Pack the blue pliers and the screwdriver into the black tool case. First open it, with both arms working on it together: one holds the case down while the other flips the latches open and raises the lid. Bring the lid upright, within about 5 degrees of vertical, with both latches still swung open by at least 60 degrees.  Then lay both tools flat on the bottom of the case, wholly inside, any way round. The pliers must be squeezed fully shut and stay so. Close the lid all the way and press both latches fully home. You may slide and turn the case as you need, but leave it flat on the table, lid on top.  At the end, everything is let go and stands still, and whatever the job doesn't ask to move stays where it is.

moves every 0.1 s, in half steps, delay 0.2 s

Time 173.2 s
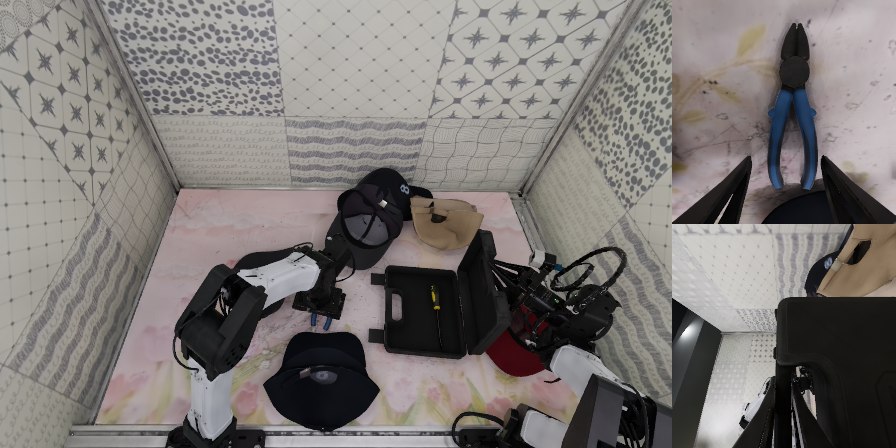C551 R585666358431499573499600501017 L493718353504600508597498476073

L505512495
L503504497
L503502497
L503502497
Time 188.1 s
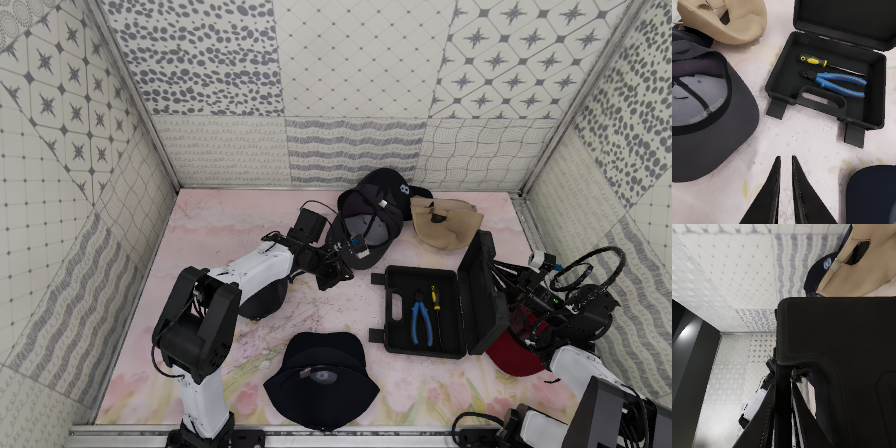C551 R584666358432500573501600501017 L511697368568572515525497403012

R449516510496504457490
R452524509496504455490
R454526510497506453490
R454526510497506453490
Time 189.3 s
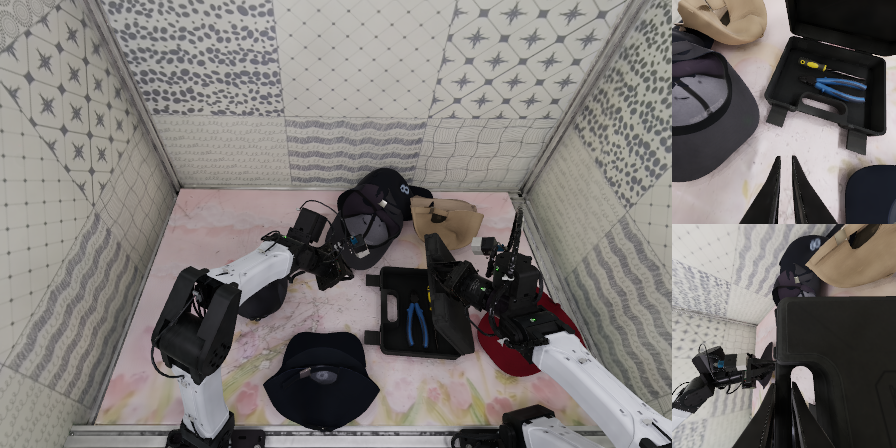C551 R555674360443542570557582497017 L511697368568572515525497403012

R474550511497506453490
R476552510497506453490
R481554509497506453490
R483558508497506451490
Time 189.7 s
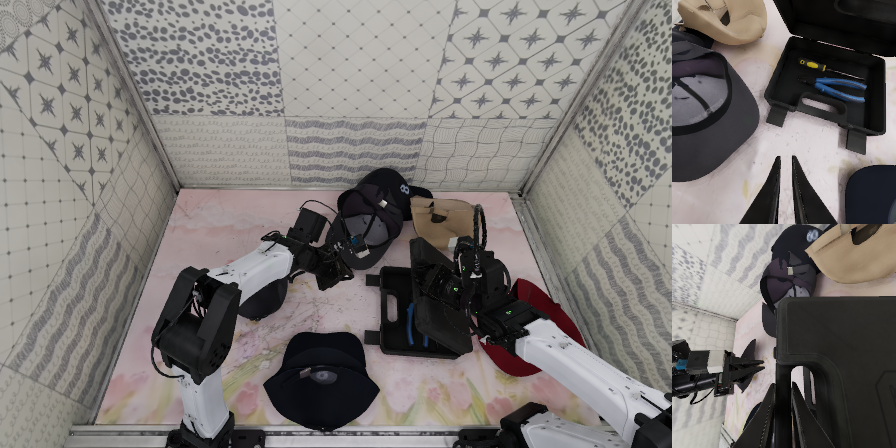C551 R548680360452554570573568497017 L511697368568572515525497403012

R489560509497506451490
R493562509497506451490
R502564509497506451490
R508566509497506451490
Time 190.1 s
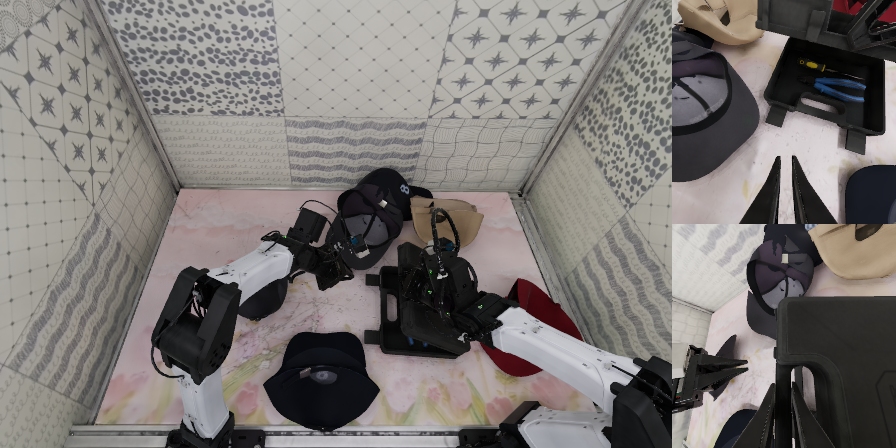C551 R542687361464563569585552496017 L511697368568572515525497403012

R514566508497506453490
R519566505497506453490
R524560505496504457490
R527556501497504460490
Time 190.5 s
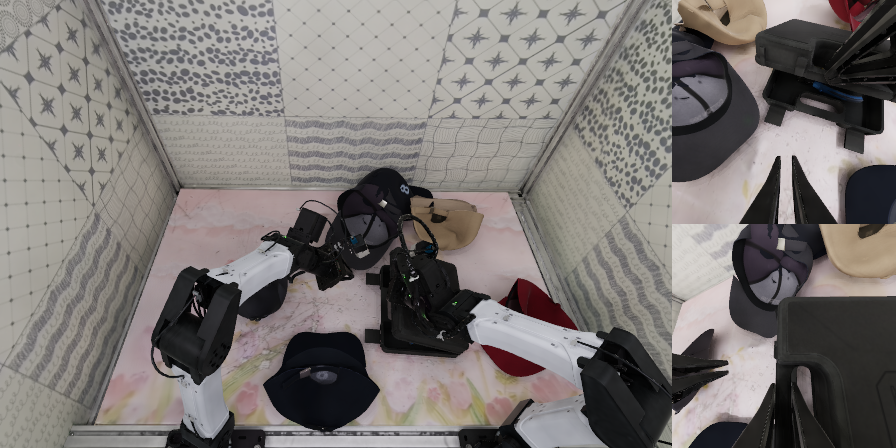C551 R539693362474568568592539496017 L511697368568572515525497403012

R529554500496504462490
R527554499496506462490
R527552499496506462490
R526548497496506463490
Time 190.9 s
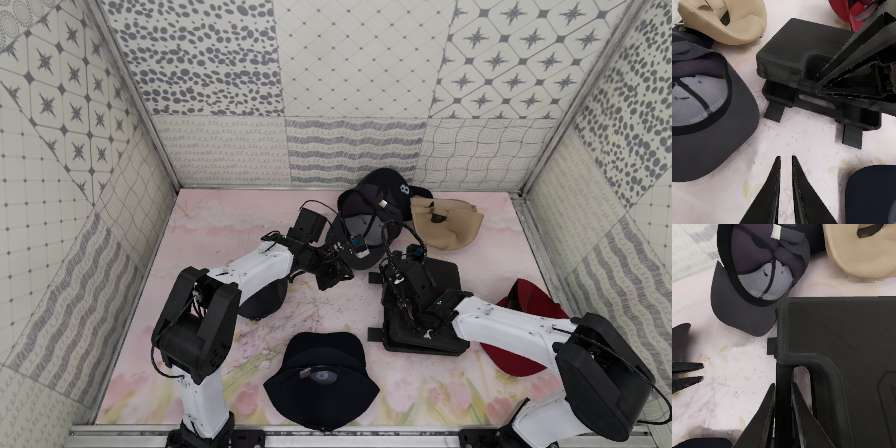C551 R538699363483571568596527496017 L511697368568572515525497403012

R528544498495506467490
R528542496496504470490
R528540496496504470490
R526540495496504470490
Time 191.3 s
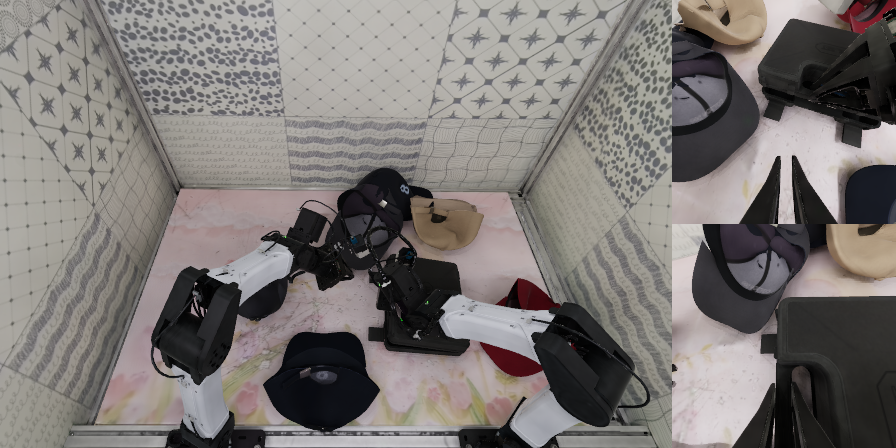C551 R538704363491573568599516496017 L511697368568572515525497403012

R528538496496504472490
R528530496496504476490
R527524493495504480490
R527522493497504480490
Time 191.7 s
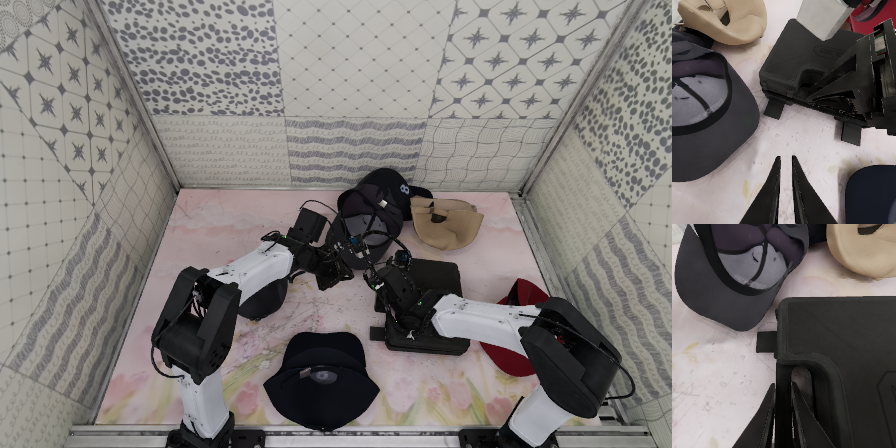C551 R538707363496574568599509495017 L511696368568572515525497403012

R526522495497504480490
R526522495497504480490
R526520495497504482490
R526520495497504482490
R526520495497504482490
R527520493497504482490
R527520493497504482490
R526520495497504482490
R526520495497504482490
R526520495497504482490
R527520493497504482490
R527520493497504482490
R524518494497504482490
R524516494496504484490
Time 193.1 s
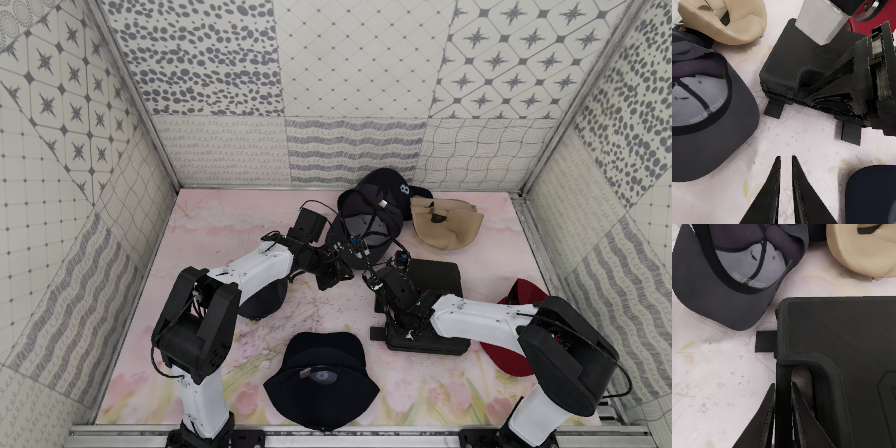C551 R538708363497574568600508495017 L511696368568572515525497403012

R524516494496504484490
R523514494496504484490
R523514494496504486490
R523514494496504486490
